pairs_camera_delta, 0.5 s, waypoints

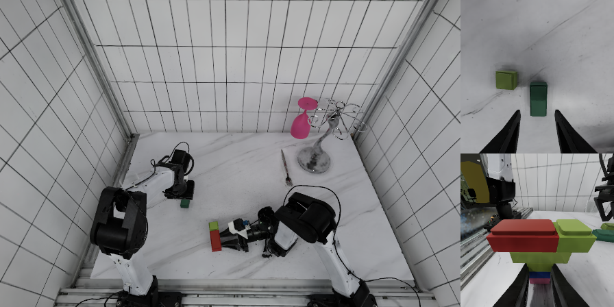R -32 309 855, -98 20 -3, -18 -74 65, 31. L -185 165 953, 0 45 90, 100 4 -2, 49. Camera 893, 0 -64 -76

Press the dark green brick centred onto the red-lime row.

R: position x=+0 y=+0 z=+0 rotation rx=+0.0 ry=+0.1 rz=+0.0 grip=-31 | L: position x=+2 y=-4 z=+4 rotation rx=+1.1 ry=+1.5 rz=-0.3 grip=+1
